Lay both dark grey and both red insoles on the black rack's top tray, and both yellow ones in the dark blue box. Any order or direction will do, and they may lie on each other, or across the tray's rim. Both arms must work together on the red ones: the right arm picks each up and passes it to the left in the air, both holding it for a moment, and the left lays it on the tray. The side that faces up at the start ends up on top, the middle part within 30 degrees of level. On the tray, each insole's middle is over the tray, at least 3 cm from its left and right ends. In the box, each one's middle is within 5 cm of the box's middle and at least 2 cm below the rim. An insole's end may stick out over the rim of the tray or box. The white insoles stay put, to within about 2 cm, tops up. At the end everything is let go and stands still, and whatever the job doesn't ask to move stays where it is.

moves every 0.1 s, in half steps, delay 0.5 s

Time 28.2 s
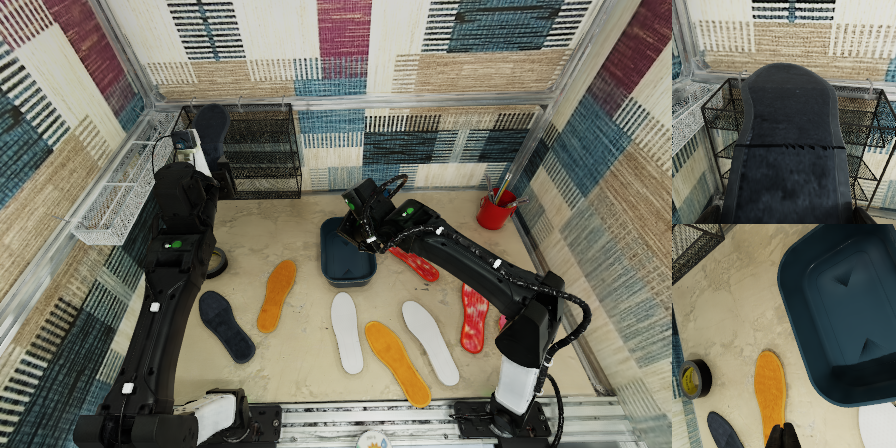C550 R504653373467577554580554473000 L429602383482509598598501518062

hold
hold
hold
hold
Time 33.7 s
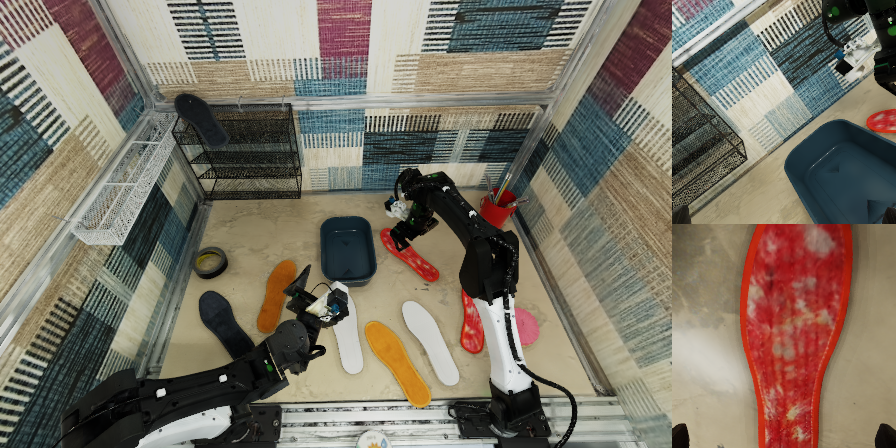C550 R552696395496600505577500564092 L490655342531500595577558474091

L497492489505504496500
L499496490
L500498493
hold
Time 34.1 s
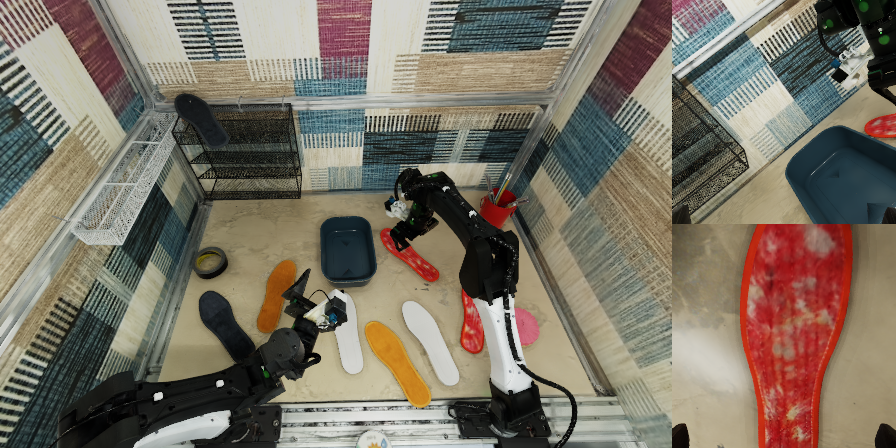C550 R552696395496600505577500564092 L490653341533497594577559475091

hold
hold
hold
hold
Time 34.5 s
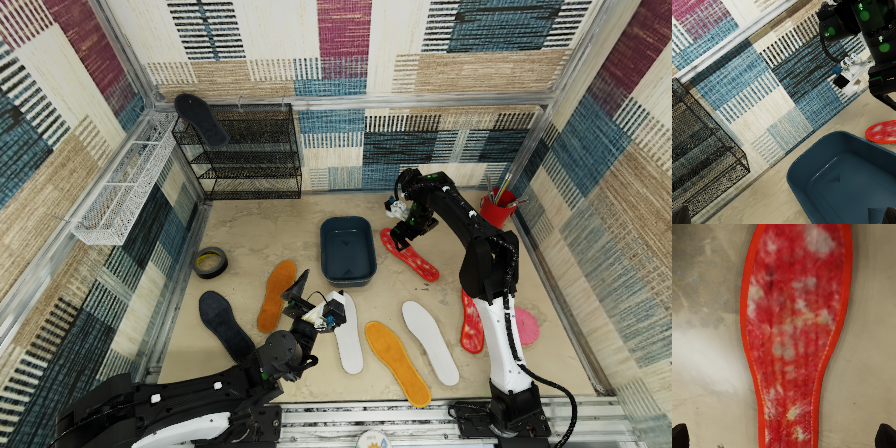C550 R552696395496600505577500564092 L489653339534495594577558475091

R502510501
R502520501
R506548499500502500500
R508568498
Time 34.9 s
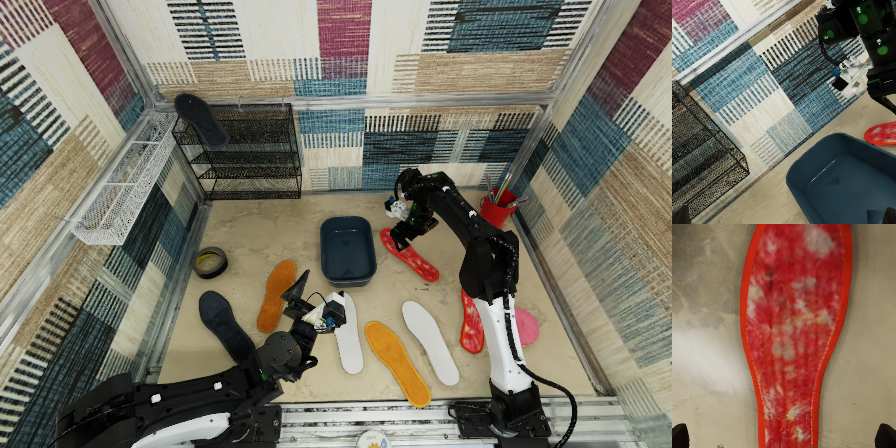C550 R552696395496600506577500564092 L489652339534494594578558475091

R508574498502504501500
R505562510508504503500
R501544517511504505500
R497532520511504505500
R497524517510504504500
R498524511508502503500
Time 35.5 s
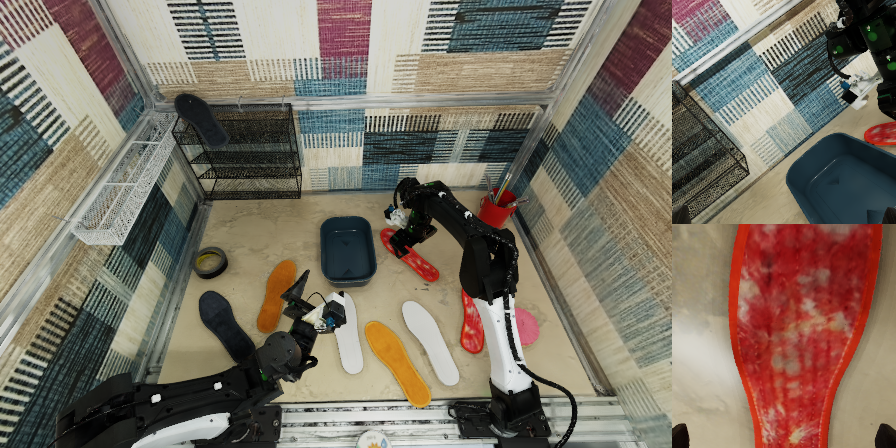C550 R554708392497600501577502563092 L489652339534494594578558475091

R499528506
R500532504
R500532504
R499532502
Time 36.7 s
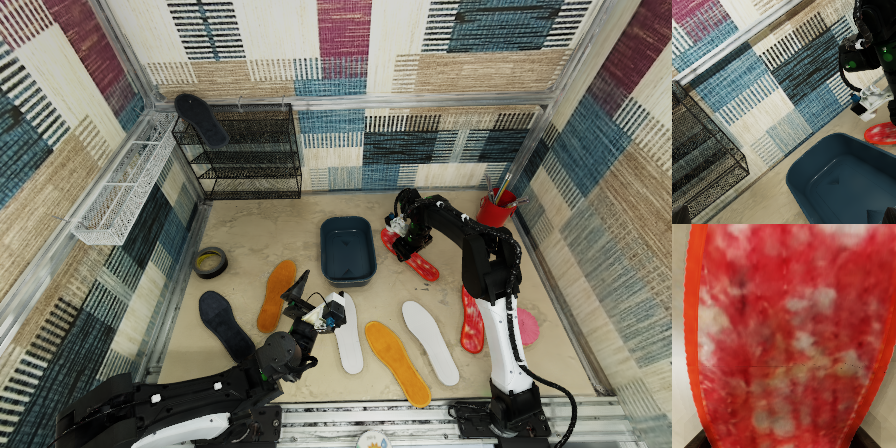C550 R554714395495600508578499562063 L489652339534494594578558475091

R486404489499510502490
R477382469501516503490
R462370441504530509490
R443348429512540515490
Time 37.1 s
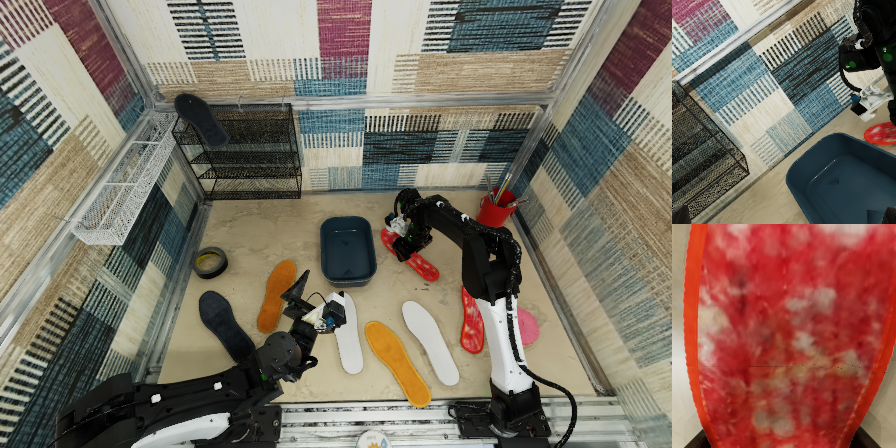C550 R554713395495600508578499562063 L489652339534494594578558475091

R409340431521556527490
R388352437522568537490
R376378449516578546490
R367398460512582552490
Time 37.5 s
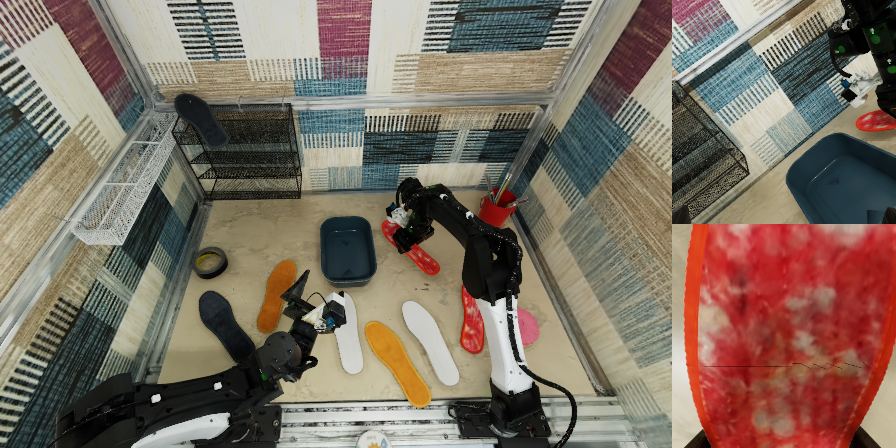C550 R552702394495600508582499557063 L489652339534494594578558475091

R362398461506584563490
R359386457503586570490
R372378456499578573490
R385372457499570573490
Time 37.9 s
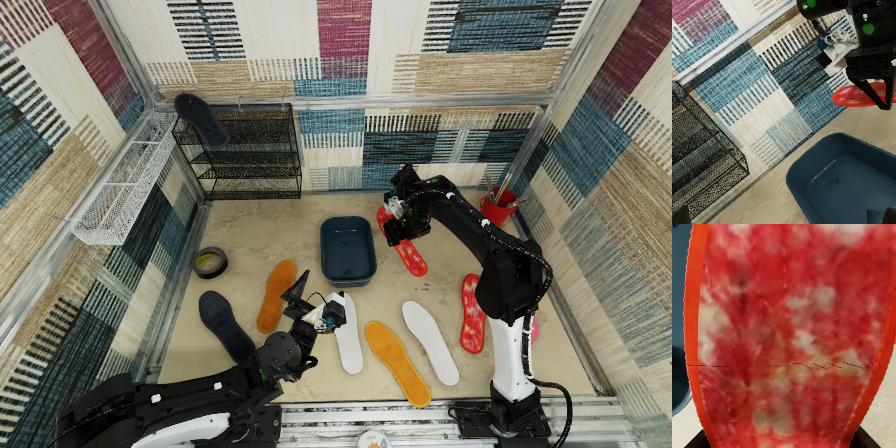C550 R537678385486596523594505534063 L489652339534494594578558475091

R415386470500554561490
R437404480502542550490
R460428492501528536490
R476444497503516525490
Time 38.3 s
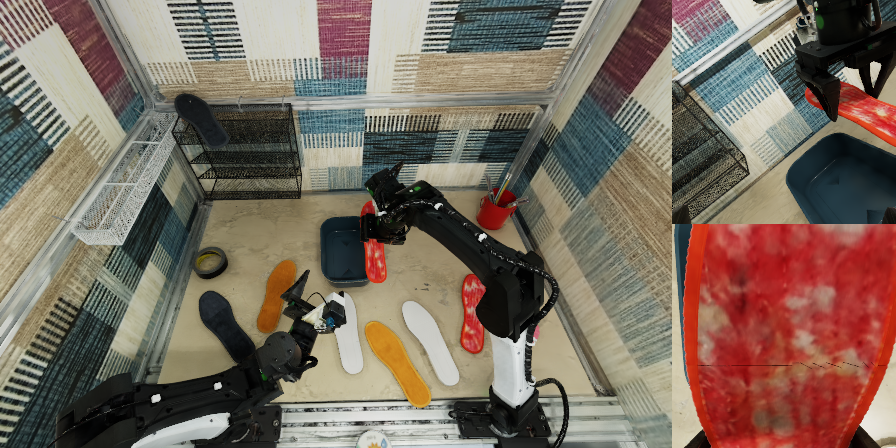C550 R516668377474591531596528498063 L489652339534494594578558475091

R482454498506508518490
R485454498509502515490
R485454498510500514490
R485456498510500514490
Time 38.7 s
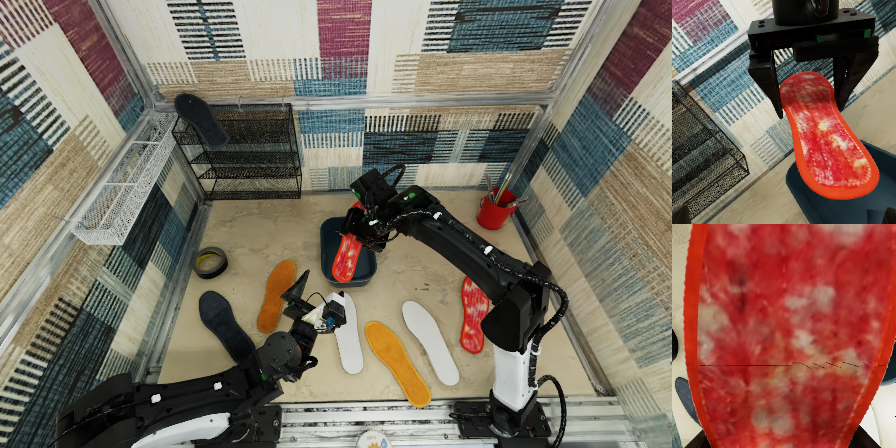C550 R506659372463586536585547476063 L490652339534495594577558475091

R488460497508498510490
R490472496506498509490
R496486500
hold
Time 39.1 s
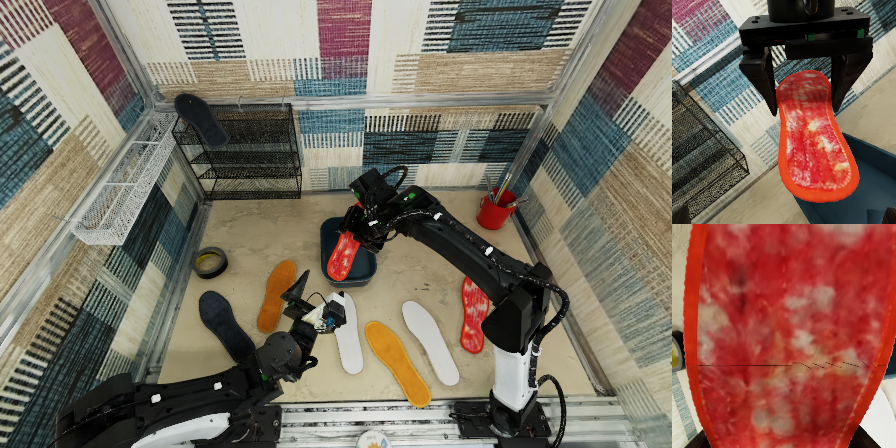C550 R505658373462585537582549472063 L490652339534495594577558475091

R500508500
R501512498
R503512499
R503512499
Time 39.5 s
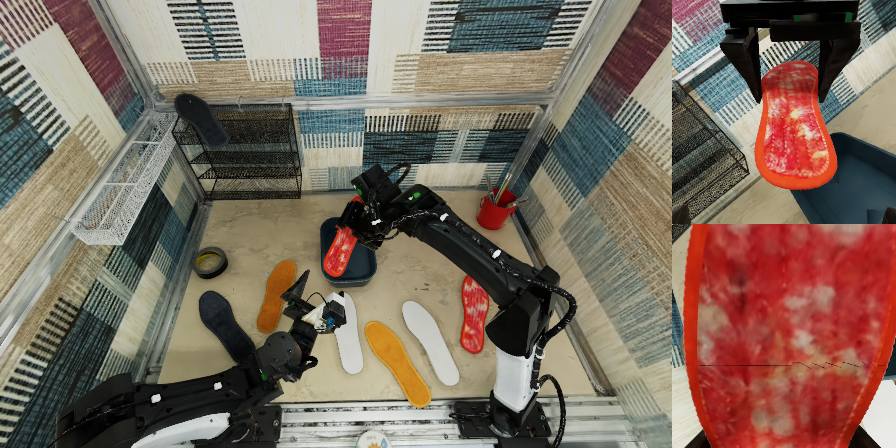C550 R504652373457581540579555474063 L490652339534495594577558475091

R503510499
R500506500
R502504501
hold
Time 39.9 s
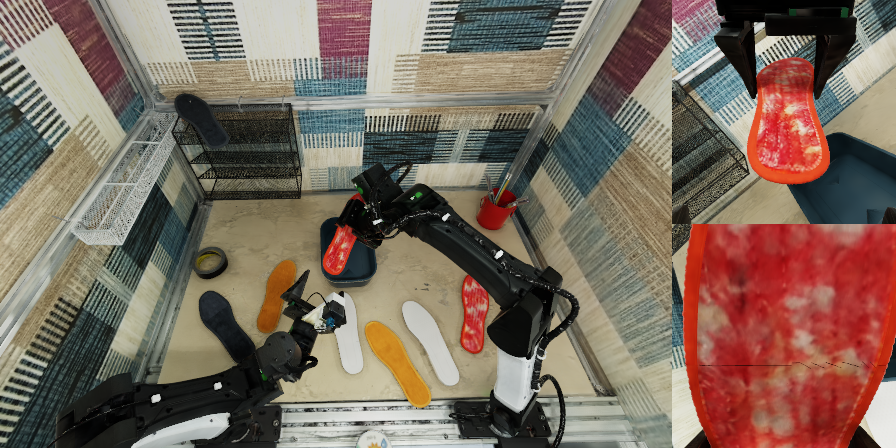C550 R504652373457580541579556475063 L490652339534495594577558475091

hold
L505498510499500502500
L510498518496498502500
L522496540493496503500
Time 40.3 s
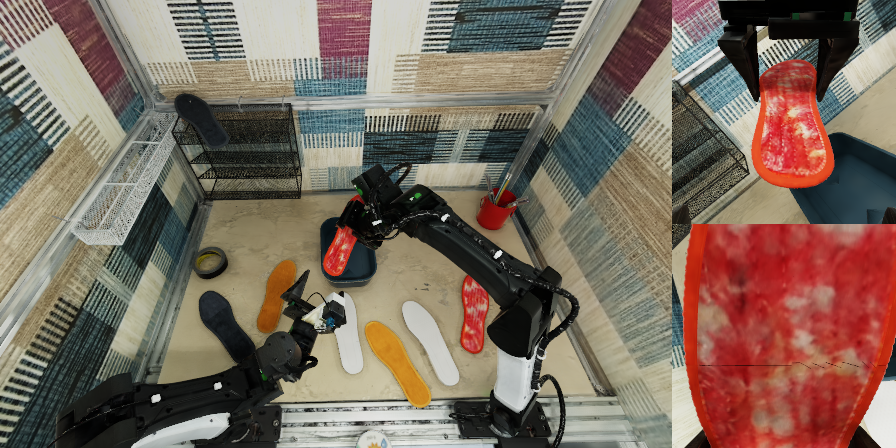C550 R504652372457581540580555474063 L490653339534495594577558475091

L532490558491494504500
L538482571493494500500
L538482571495496497500
L532488562496498495500
L524490555499500494500
L518484539500502493500
L515480528501502491500
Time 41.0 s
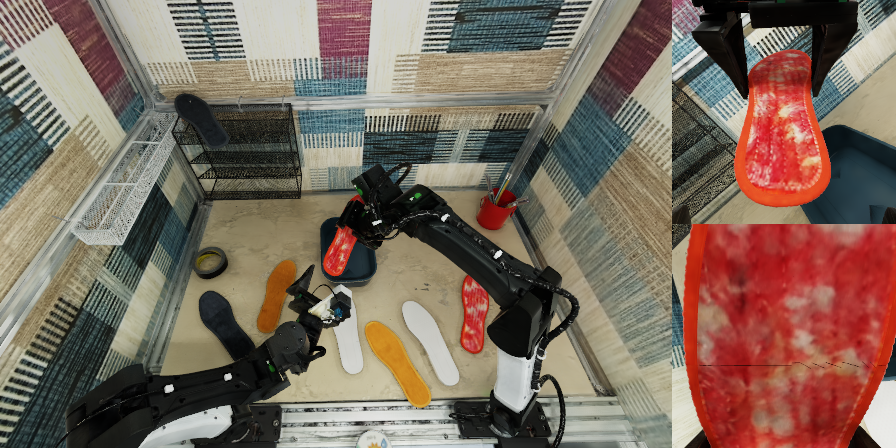C550 R504652372457581540580555474063 L493654346531500595575561475091

L513476517504502490500
L510480514504502490500
L506486509503500492460
L505484508503500492460
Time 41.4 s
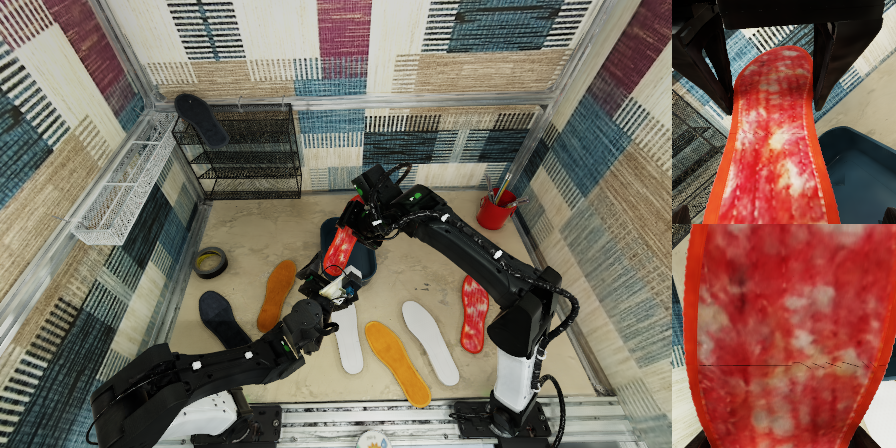C550 R504652372457581540580555474063 L496655355529504596574562475091

L502482504503500492460
R493498503 L503484502503500492460
R493498503 L503484502503500492460
R495498504 L502484504503500492460
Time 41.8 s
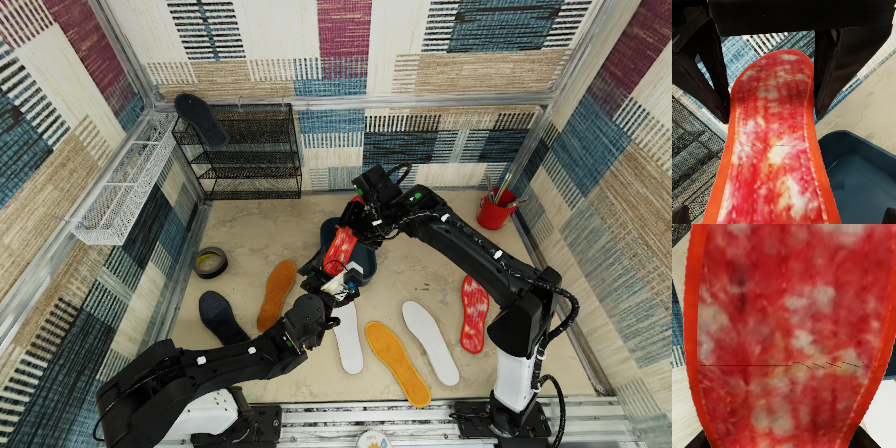C550 R504652372457581540580555474063 L497655355530504595574562474074

R495498504 L503484502503500492490
R496498502 L503484502503500492490
R496498502 L503486502503500492490
R496498502 L502486504503500492490
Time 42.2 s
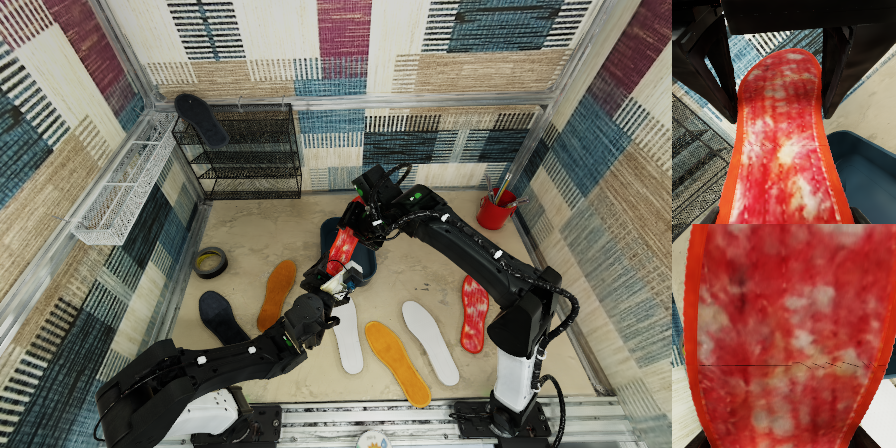C550 R504653372458582540580554474063 L497654356530504595575561474057

R496498502 L501486503503500492490
R496498502 L503486502501500494490
R496498502 L502486501501500494490
R496498502 L502486501501500494490
R496498502 L502486501501500494490
R496498502 L502486501501500494490
R496498502 L502488501501500494490
L502488501503502492490
L503488499503502492490
L503488499503502492490
L503488499501502494490
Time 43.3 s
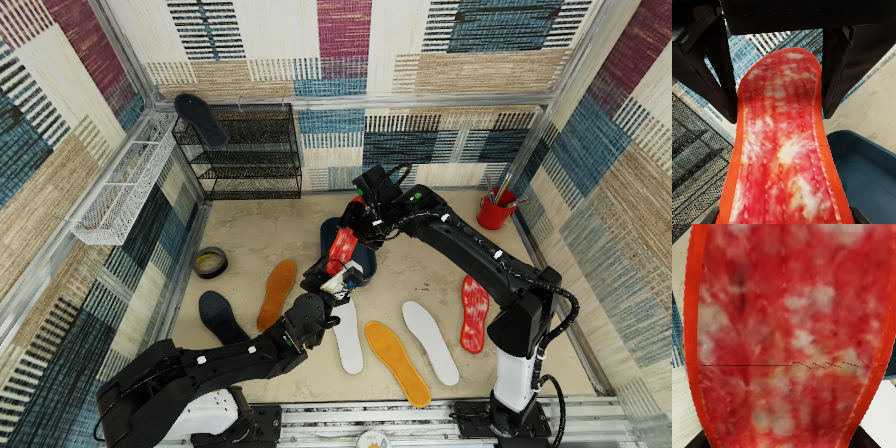C550 R504653372458582540580554474063 L496654356529504596575562475057

L503490499501502494490
L503490499501502494490
L503490499501502494490
L503490499501502494490
L503490499501502494490
L503490499501502494490
L503490499501502494490
R498498499500500500530 L503490499501502494490
R499498497500500500530 L503490499501502494490
R502496497500500500527 L503492499
R515506491498500492500 L491530499497496520490
R524502484496500488500 L490560501491494534490
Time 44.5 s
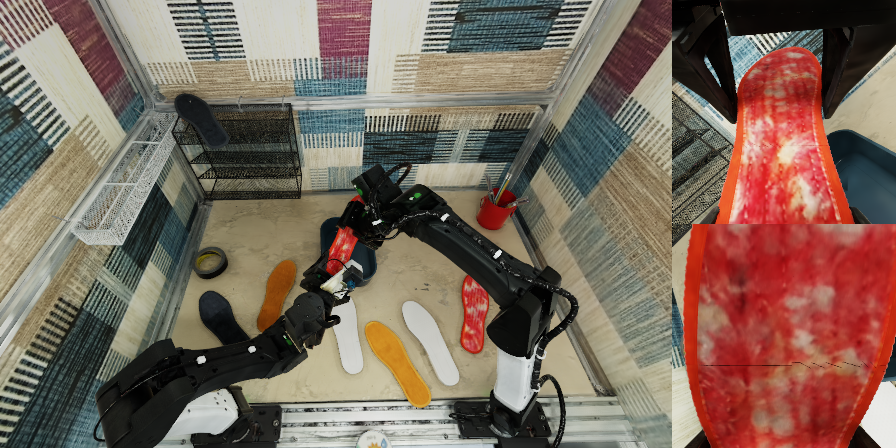C550 R504653373458581540580554474063 L496654356529504596575562475057

R529494480496500488500 L490566501491492537490
R547474466497500486500 L489564495491492534490
R566460454495500485500 L487556487491494530490
R602454439493500484500 L470522484494490517490
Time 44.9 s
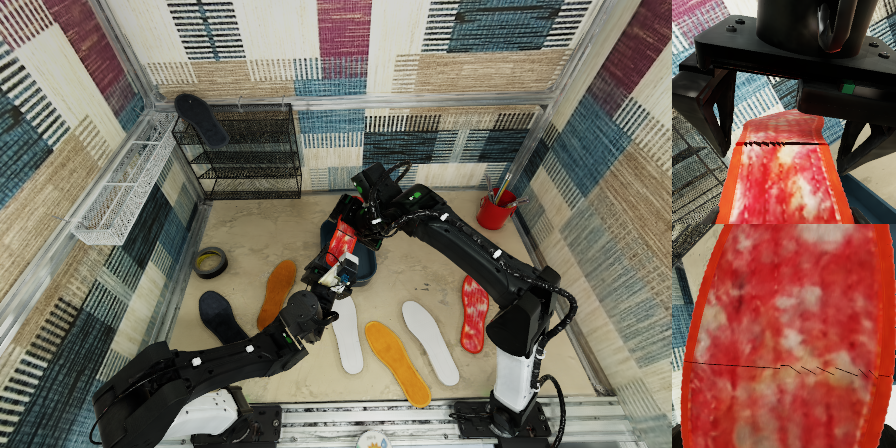C550 R502651374454578541577559475092 L498644356532493594584547475057

R632440429497500486500 L451488481499484506490
R638462414501496484500 L397436488505466489490
R633500404500490477500 L356404493508452476490
R587560382502478463500 L333392507508442468490
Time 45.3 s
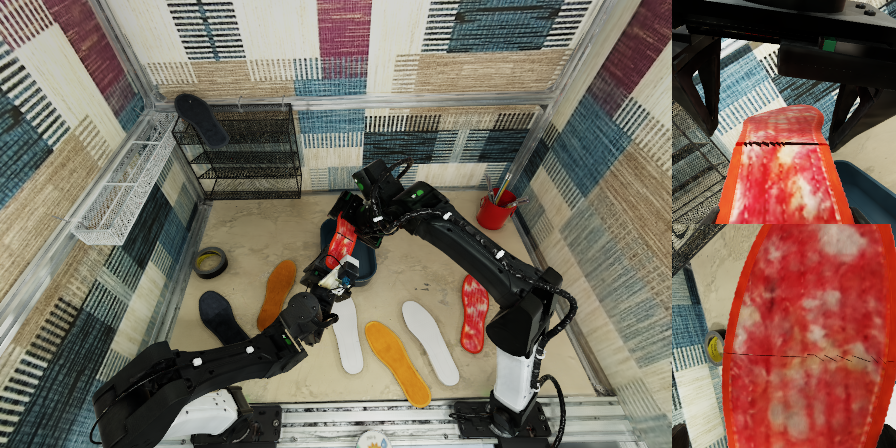C550 R502648373453578541577559475092 L497649355531498595580554475057

R550600374504466455500 L330390519506438464490
R527628359511456448500 L367386563506444468490
R525634358520450444500 L398384599506450471490
R542630364532448445500 L416398643509456475490
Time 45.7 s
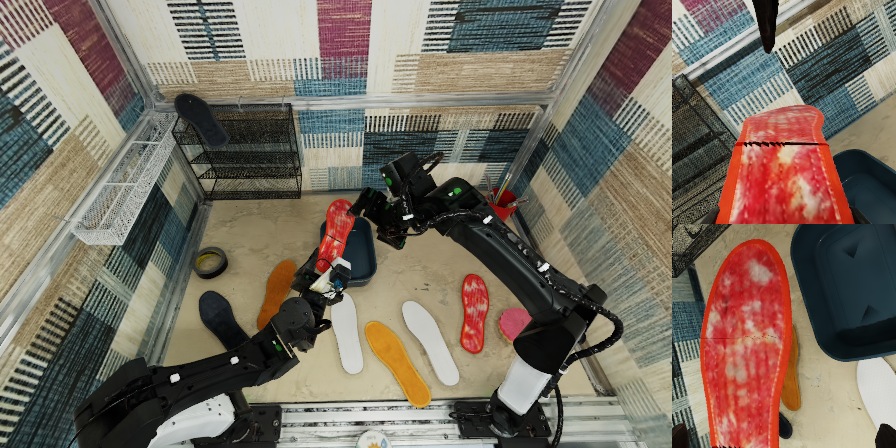C550 R518638364453577543576560475092 L486640352521493597586549485057

R558628376538448446500 L425418670509462478490
R577624395543450449500 L411442680512468481490
R587622410544450452500 L398440675519474481490
R594614429546454456500 L379442660526476481490
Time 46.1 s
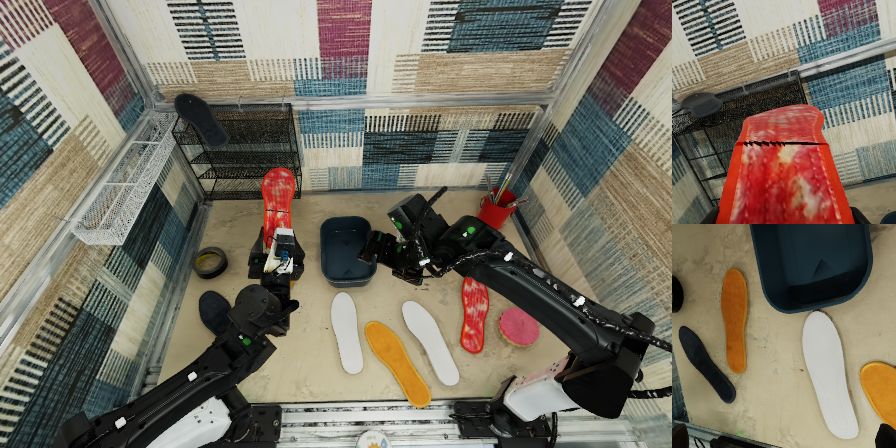C550 R519657340459585532589545493092 L460618358485482597595526519057

R595610442545456458500 L370452655528478485490
R584582467541466464500 L382478648522480490490
R573558489535476470500 L396496645516482493490
R553528509527488479500 L427510629507486497490
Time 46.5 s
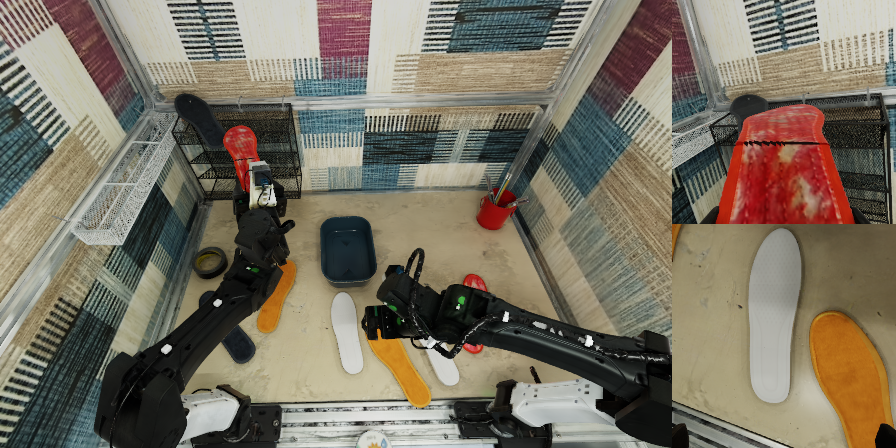C550 R525678318467589532593525527092 L444610388460482590589517543057

R543514515522494483500 L450518615501488498490
R540508515518496483500 L467524590489492495490
R542510512514498481500 L473532577479494489490
R546512510513498480500 L476542553466494483490
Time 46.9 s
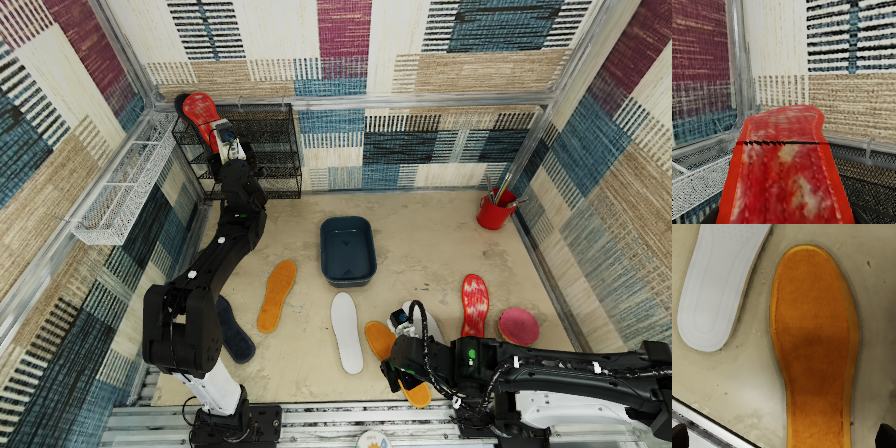C550 R534693307470588538587509549092 L422606412444475579581503558057

R545514507512498481500 L477548537455496477490
R542514508509498482500 L478562520450496474490
R533510504507498485500 L480572509448496474490
R521506504505500489500 L482580506453494480490
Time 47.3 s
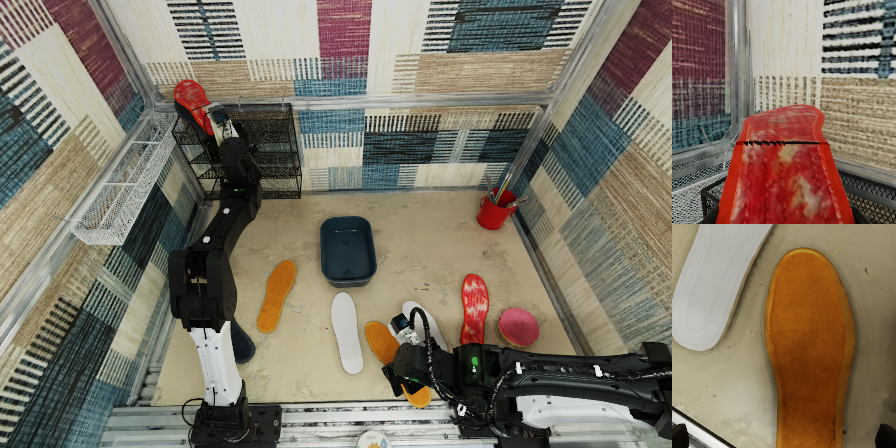C550 R534693308468586541586507551092 L417607428440475576579499561057

R512504503501500494500 L483582504457494485490
R506502499 L487576506465494492490
L487562506473496497490
L488544504481496500521
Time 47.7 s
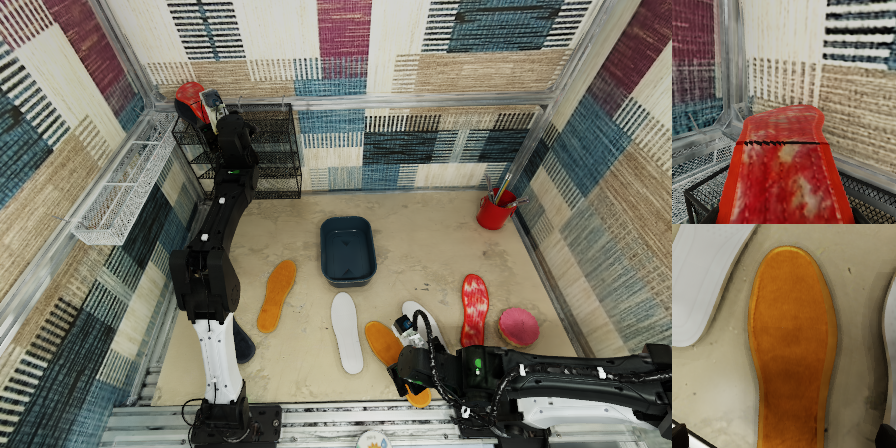C550 R538695309473585544585500552092 L415606431438492578579496562057

L488530504487496502521
L488526504489496503519
L488522504489496503500
L500516493492496502500
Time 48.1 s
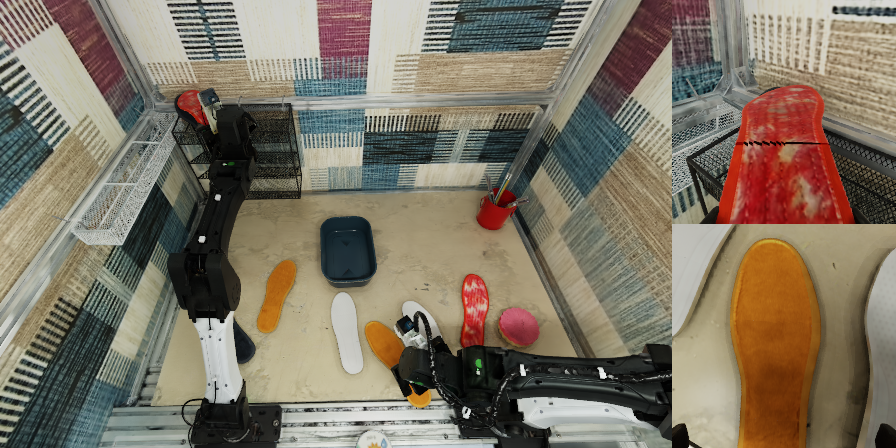C550 R540695309476586545585497552092 L414612431438506578578499562057

L514508481492498502500
L541500453494500501500
L562492428494502501500
L579502403486512503500
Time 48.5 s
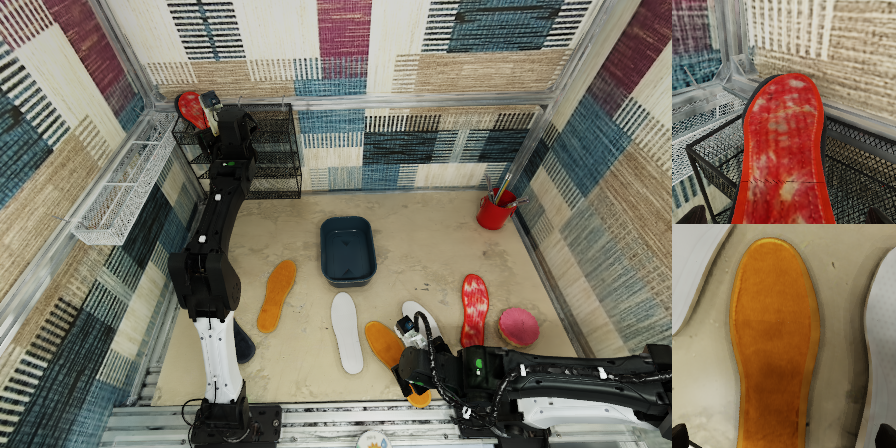C550 R540695309475586545585497552092 L414614431438508578578500563076

L584518399481522504500
L566560398468532502500
L556592403460542501500
L551628400450550497506
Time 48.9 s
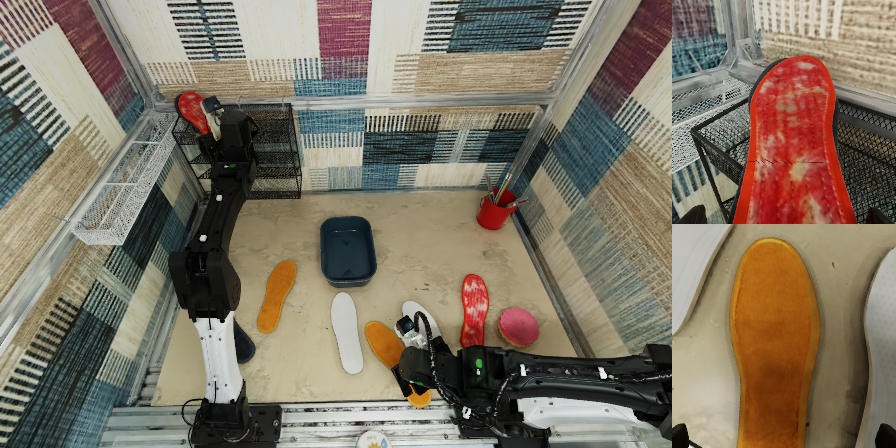C550 R540695309475586545585497552092 L415618428436512576576503564076

L556652396444556496506
L559658383443556490506
L557654375445554487500
L556642365450550483505
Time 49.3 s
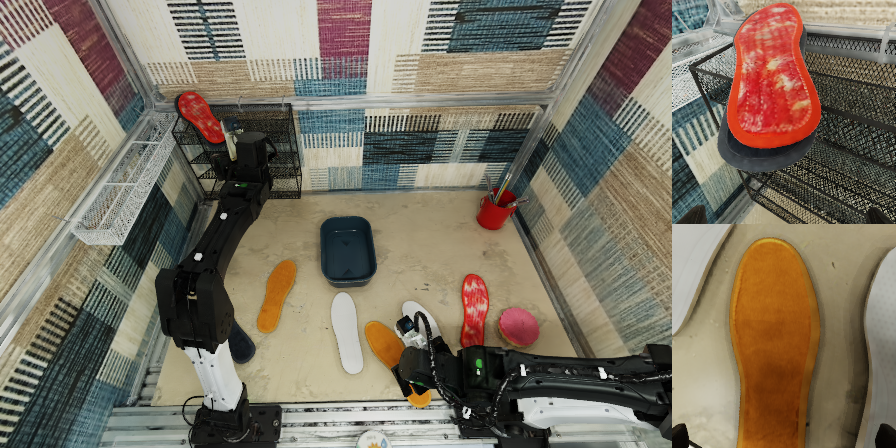C550 R540695309475586545585497552092 L428628413446525581584513552076

L555634362453548480500
L555628355457544478500
L554626352458542476500
L552616353461538476505
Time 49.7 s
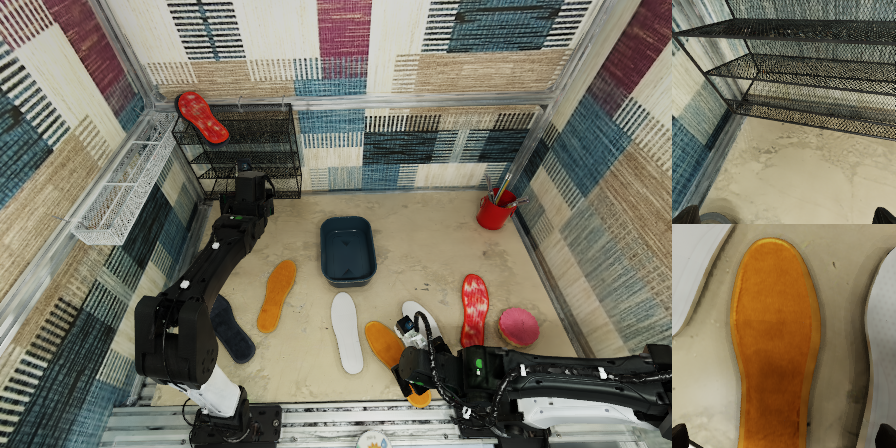C550 R540695309475586545585497552092 L434655396467553579594522524083

L548604358464534475505
L539574388473528479500
L532550414480522483500
L523524451491516488500
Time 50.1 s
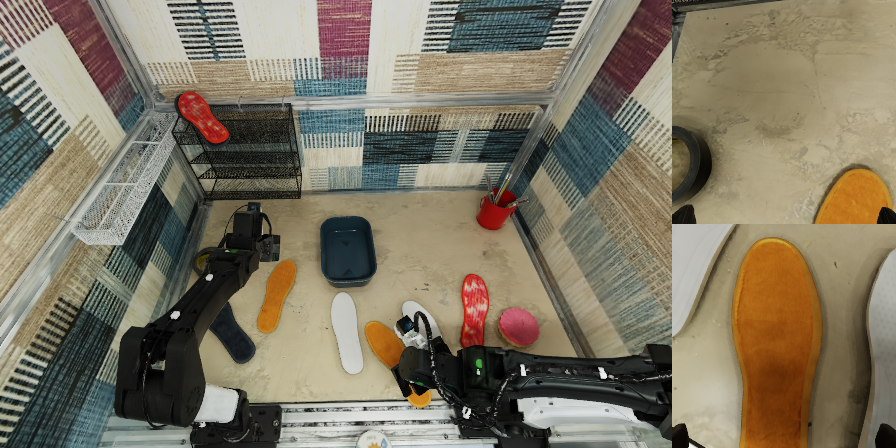C550 R540695309475586545585498552092 L440678375488574566599515500086

L517510473497510493500
L511504483500508496500
L508500486499506497500
L506500487499506497500
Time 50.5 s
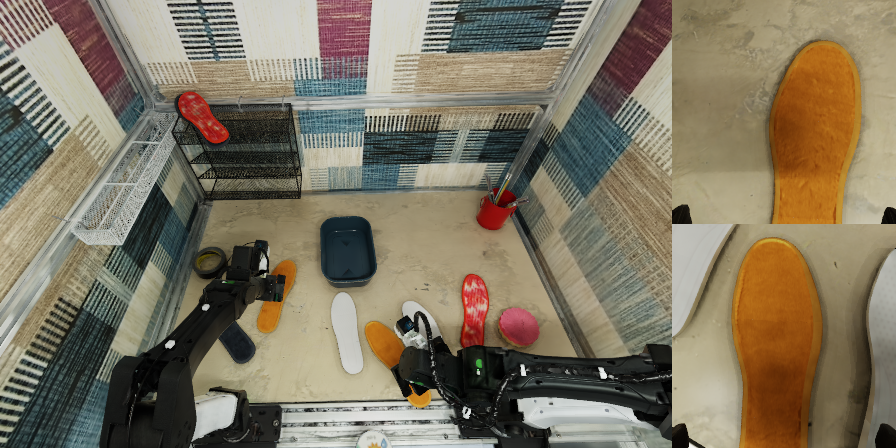C550 R540695309475586545585498552092 L445693356503585553599504487091

L506500487
L505502489
L504502490
L501502494
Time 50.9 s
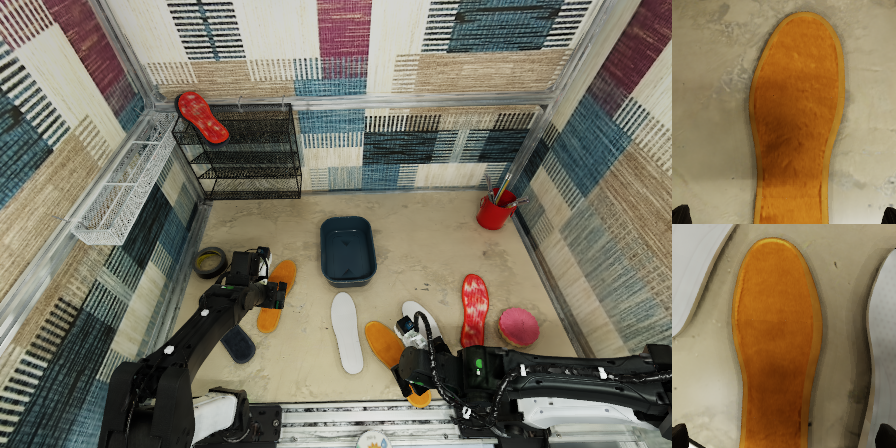C550 R540695309475586545585498552092 L446694355507586551599501485091

hold
hold
hold
hold
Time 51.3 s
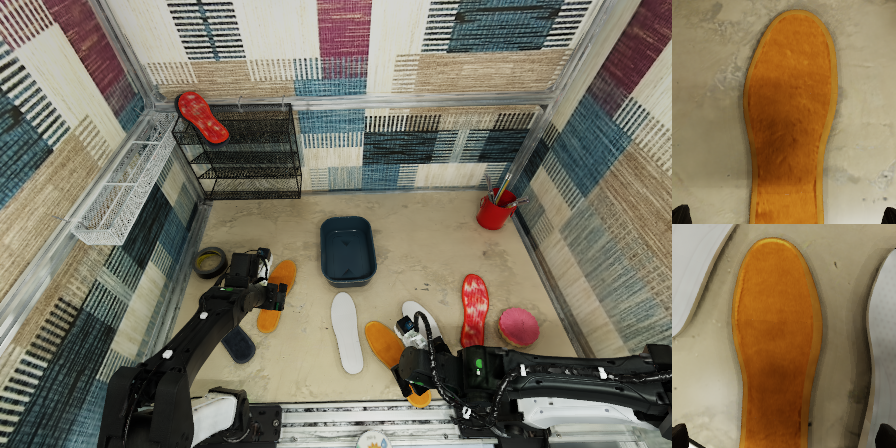C550 R540695309475586545585498552092 L447694353508586551598501483091

R498512503 L500512504
R494526506 L501524510
R490556513500502500500 L502552523502502501500
R485580517 L506576536
R482584517500504500500 L505580538
R477570518 L506568539508502498500
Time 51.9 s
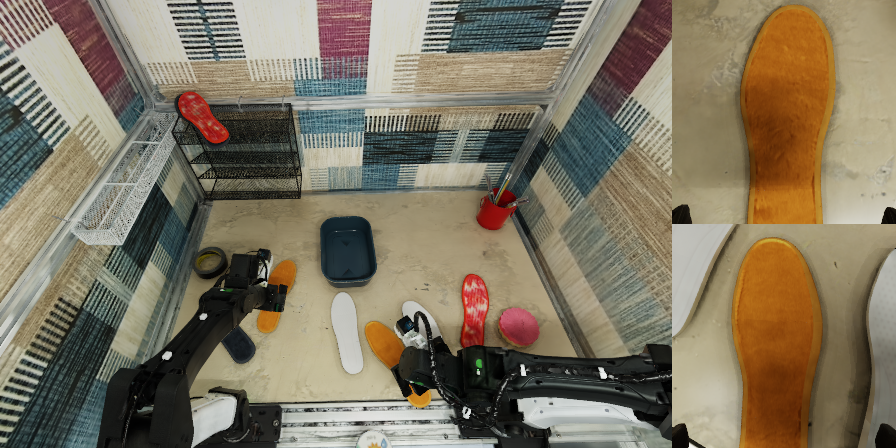C550 R540695309475586545585498552092 L447694353509586551598500482091

R471548517504502509500 L506542539513502498500
R474538515503502511500 L506532536515502498500
R481530512504500509500 L503526530513502498500
R489526510 L502524523510500499500
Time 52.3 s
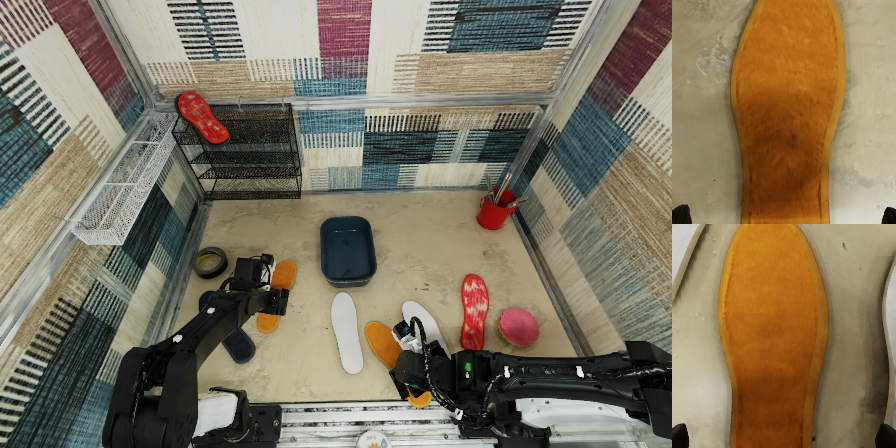C550 R541707309479587544586495551092 L447706353508588546598500482091

R501526506 L500520514
R500500500500500500500 L500500500
L500500500500500500500
R506500494
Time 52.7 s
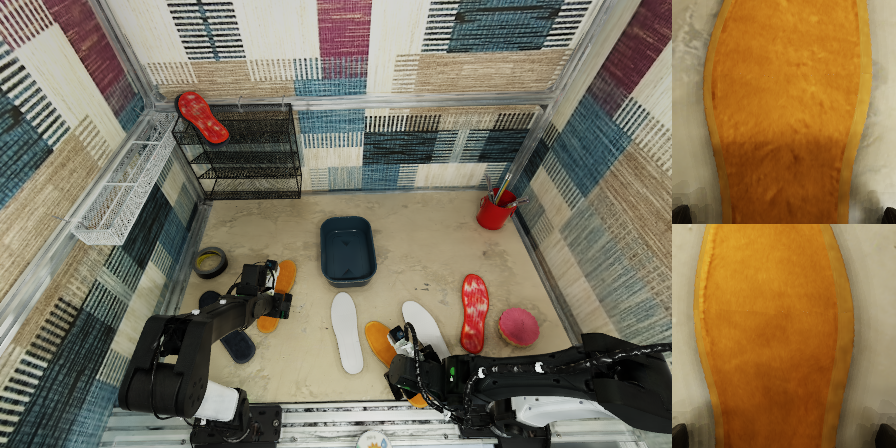C550 R537714310475585545586498551092 L448713356509587549598501481091

R504502498
R504502498
R504502498
R504502498
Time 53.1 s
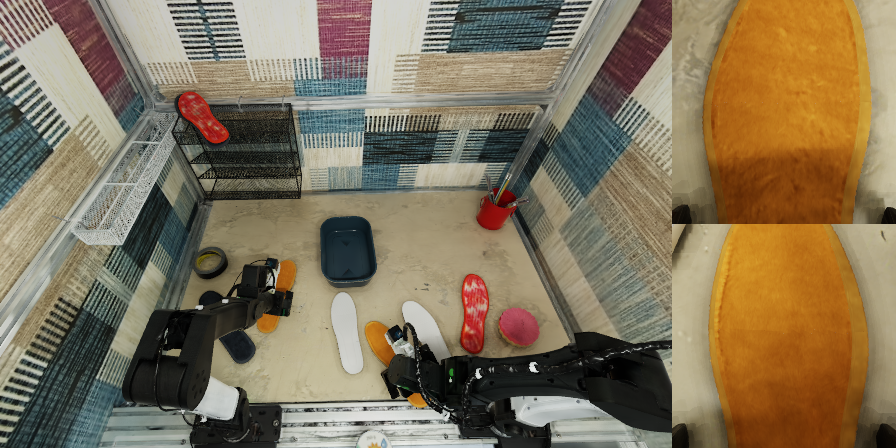C550 R536714311473584547586499551092 L448713358510584553598500480091

R503502499
hold
hold
hold
hold
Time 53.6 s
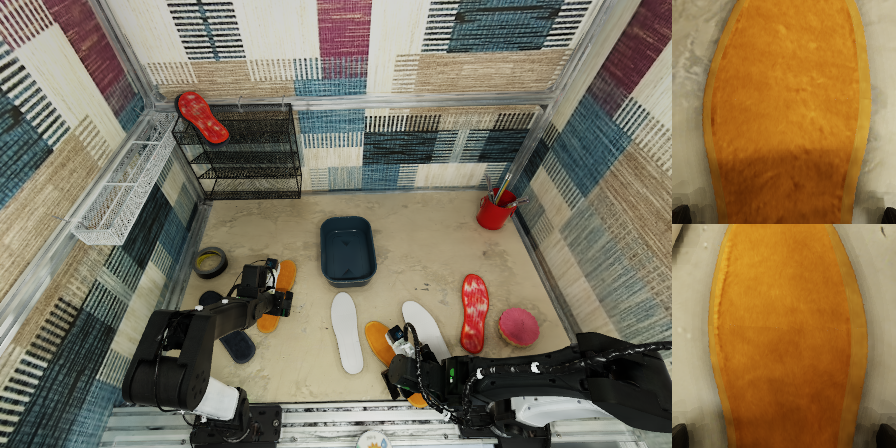C550 R536714311473585546586499551092 L448713358510584553598500480091

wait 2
R503506499 L499504502
R503510502 L499506502
R507514504498500496500 L500514500497500501500
R508522505497502493500 L498520499
R507520504 L498520499
R508520503 L497522493
R514520500497500493460 L497520489492500502460
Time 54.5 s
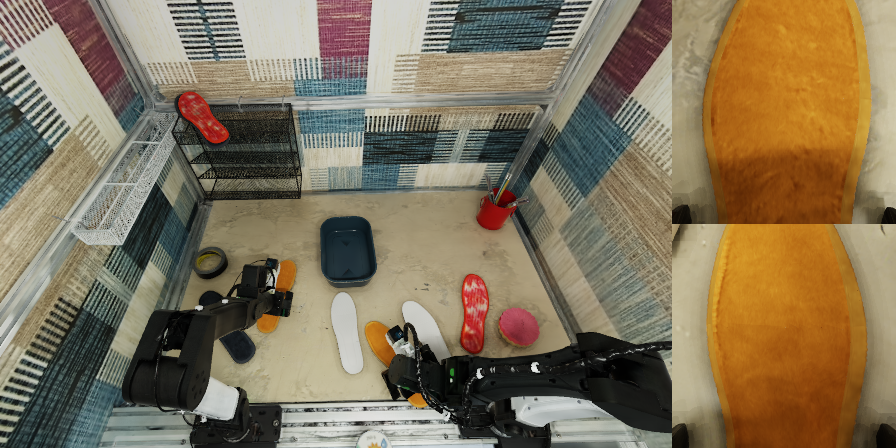C550 R536714311474585546586499551092 L448713358510584553598500480091

R514520500497500493460 L497520486492500502460
R515520498497500493460 L496518483490500501460
R518520497497500493460 L496518483490500501460
R514510497497500493460 L497506486490500501460
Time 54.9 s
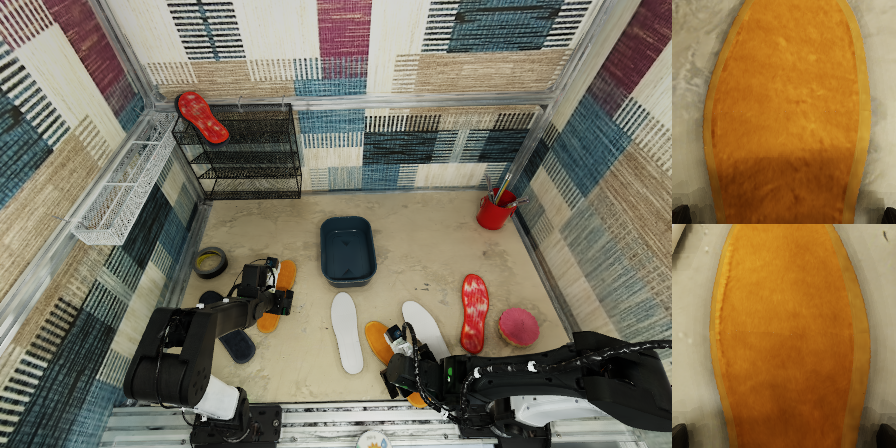C550 R536714311474584547586499551092 L448713360511583555598501480091

R511500497497500493460 L497494489490500501460
R508460498497500493490 L500462493490498501490
R500420500 L501432498490498501490
R492372505 L514400523493492500490
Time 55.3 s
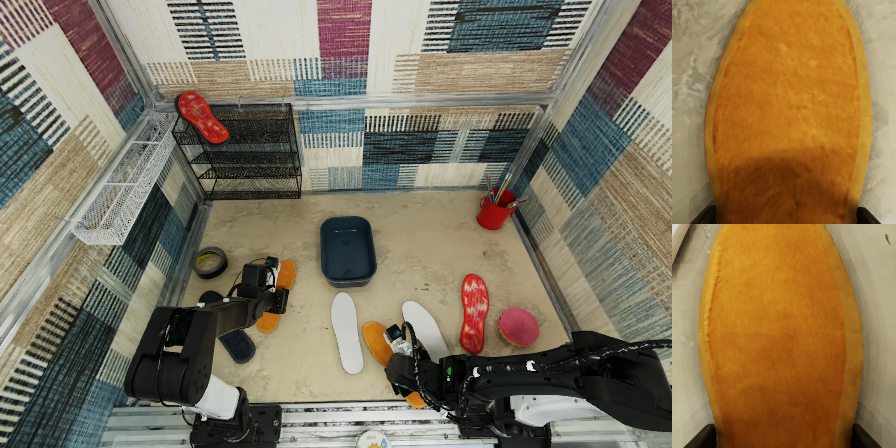C550 R535714312473584547586499551064 L448713361511583555598501480065

R491346506 L528378550497486501490
R510344504 L558380576497476501490
R527350498499502490490 L579394585494470501490
R535394496498502487490 L597430579489468503490
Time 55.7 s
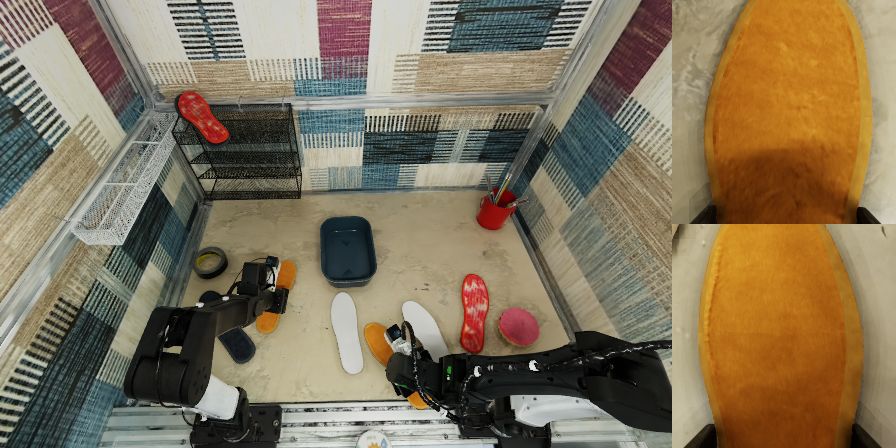C550 R536710311476586545586497551064 L448711359510586550598500480065

R536430494498502487490 L601456568489466503490
R533474497500500488490 L614474552492468505490
R522490499500500493490 L629478547497472505490
R506490501 L632482538502474504490
